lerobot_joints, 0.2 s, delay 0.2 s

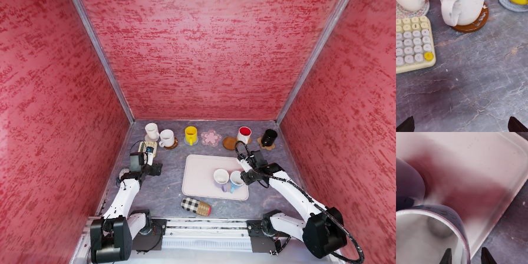R joints 20 65 44 -47 -5 -9, 231 -210 101, 32 19 -93, 49 -87 -1, 29. L joints 6 59 32 -20 12 12, 295 301 111, 68 -13 -72, -18 -98 0, 91. Camera -149 37 928, 64 1 -76, 1 -100 0
{"right_j1.pos": 20.0, "right_j2.pos": 65.3, "right_j3.pos": 44.1, "right_j4.pos": -46.6, "right_j5.pos": -4.6, "right_j6.pos": -9.3, "right_grip.pos": 30, "left_j1.pos": 6.4, "left_j2.pos": 59.3, "left_j3.pos": 32.1, "left_j4.pos": -19.7, "left_j5.pos": 11.7, "left_j6.pos": 11.5, "left_grip.pos": 96}

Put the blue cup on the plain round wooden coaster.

{"right_j1.pos": 20.1, "right_j2.pos": 66.3, "right_j3.pos": 42.4, "right_j4.pos": -41.8, "right_j5.pos": -4.6, "right_j6.pos": -9.0, "right_grip.pos": 13, "left_j1.pos": 6.4, "left_j2.pos": 59.3, "left_j3.pos": 32.1, "left_j4.pos": -19.7, "left_j5.pos": 11.7, "left_j6.pos": 11.5, "left_grip.pos": 97}
